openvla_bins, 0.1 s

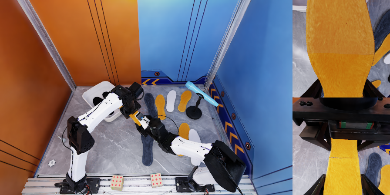R -34 136 818, -58 -34 74, 70 -67 24, 57. L -85 91 848, 5 43 90, 73 -63 26, 63. Camera 878, -1 -65 -76

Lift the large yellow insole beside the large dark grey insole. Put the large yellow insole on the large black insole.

128 128 128 128 128 128 108 128 129 128 128 128 128 115
